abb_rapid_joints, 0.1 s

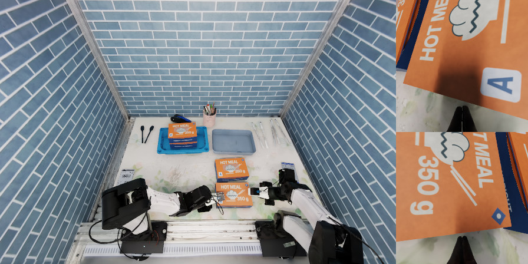R joints -11 55 17 -40 -41 -99, 159 -224 43, 27 61 -75, 96 -7 29, 0. L joints -69 87 25 17 -10 21, 148 -6 30, 40 -58 -71, -91 -18 -36, 0. Camera -131 69 876, 64 -1 -76, -1 -100 1
T_ROB_R: MoveAbsJ [-10.7,55.4,17.2,-40.3,-41.0,-98.9], vmax, fine, tool0;
T_ROB_R: g_MoveTo 0.0;
T_ROB_L: MoveAbsJ [-68.8,87.4,25.1,17.1,-9.6,21.3], vmax, fine, tool0;
T_ROB_L: g_MoveTo 0.0;

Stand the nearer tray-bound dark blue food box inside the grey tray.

T_ROB_R: MoveAbsJ [-10.6,56.1,17.5,-40.8,-41.1,-98.9], vmax, fine, tool0;
T_ROB_L: MoveAbsJ [-69.1,86.8,25.3,17.2,-10.2,20.9], vmax, fine, tool0;
